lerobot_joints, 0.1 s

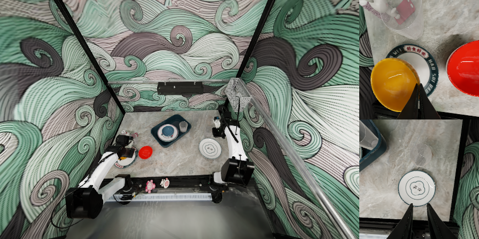R joints -11 81 78 -69 -5 -16, 298 -344 206, 32 3 -95, 9 -100 0, 28. L joints -1 57 38 -51 -12 8, 210 328 99, 34 18 -92, -10 -97 -22, 4. Camera -135 -70 894, 65 0 -76, -1 -100 -1
{"right_j1.pos": -11.5, "right_j2.pos": 81.5, "right_j3.pos": 78.5, "right_j4.pos": -69.1, "right_j5.pos": -5.4, "right_j6.pos": -15.8, "right_grip.pos": 29, "left_j1.pos": -0.9, "left_j2.pos": 57.3, "left_j3.pos": 37.8, "left_j4.pos": -50.8, "left_j5.pos": -11.7, "left_j6.pos": 8.3, "left_grip.pos": 4}

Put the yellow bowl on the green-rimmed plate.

{"right_j1.pos": -11.5, "right_j2.pos": 81.5, "right_j3.pos": 78.5, "right_j4.pos": -69.1, "right_j5.pos": -5.4, "right_j6.pos": -15.8, "right_grip.pos": 30, "left_j1.pos": 0.0, "left_j2.pos": 58.6, "left_j3.pos": 36.8, "left_j4.pos": -49.4, "left_j5.pos": -11.5, "left_j6.pos": 8.8, "left_grip.pos": 0}
